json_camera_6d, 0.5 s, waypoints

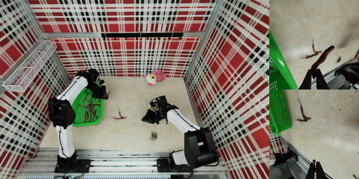R 61 204 830, -70 38 60, 70 50 51, 2. L -204 60 896, 50 56 66, 86 -36 -36, 7. Camera 878, 0 -64 -77
{"right": {"position": [0.061, 0.204, 0.830], "rotation": [0.110, -0.782, 0.614, 0.702, 0.498, 0.508], "gripper": 0.002}, "left": {"position": [-0.204, 0.060, 0.896], "rotation": [-0.032, -0.745, 0.666, 0.864, -0.355, -0.356], "gripper": 0.007}}

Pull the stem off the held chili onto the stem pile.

{"right": {"position": [0.144, 0.287, 0.830], "rotation": [-0.077, -0.770, 0.633, 0.816, 0.316, 0.483], "gripper": 0.000}, "left": {"position": [-0.331, 0.078, 0.963], "rotation": [0.012, -0.781, 0.625, 0.988, -0.089, -0.129], "gripper": 0.006}}
